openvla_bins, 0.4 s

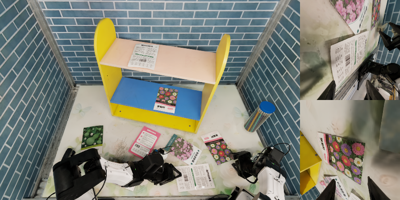R 402 289 844, -24 4 97, 26 97 2, 50. L 116 346 792, 82 32 47, 56 -57 -60, 49. Camera 882, 1 -64 -77

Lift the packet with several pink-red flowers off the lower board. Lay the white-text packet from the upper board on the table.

80 71 136 161 115 128 137 110 45 106 139 112 62 135
